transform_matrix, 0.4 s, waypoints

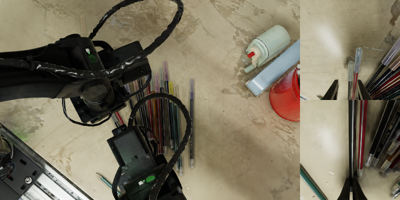R 151 26 14, 4 10 -99, 91 -41 0, 6. L 214 177 41, -4 -8 -100, 92 -39 0, 29. Camera 150 14 756, 19 14 -97, 61 -79 0
right matrix: 0.407 0.913 0.042 0.151 0.907 -0.409 0.104 0.026 0.112 -0.004 -0.994 0.014; gripper: 0.006
left matrix: 0.390 0.920 -0.037 0.214 0.917 -0.391 -0.077 0.177 -0.086 -0.004 -0.996 0.041; gripper: 0.029

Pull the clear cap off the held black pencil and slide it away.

right matrix: 0.397 0.917 0.038 0.145 0.913 -0.399 0.089 0.019 0.097 -0.001 -0.995 0.057; gripper: 0.000
left matrix: 0.390 0.920 -0.036 0.214 0.917 -0.391 -0.077 0.176 -0.086 -0.003 -0.996 0.041; gripper: 0.030
